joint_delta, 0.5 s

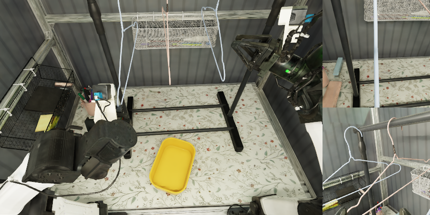R joints 6 72 103 -13 -48 23, 286 -149 606, 55 81 21, 84 -52 -18, 45. L joints -79 69 110 -83 -67 -41, 189 164 481, 96 -10 -26, -10 -100 2, 4. Camera -133 51 871, 64 0 -77, -3 -100 -3

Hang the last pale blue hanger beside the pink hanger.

R500500500500500500501 L553553574560473600496
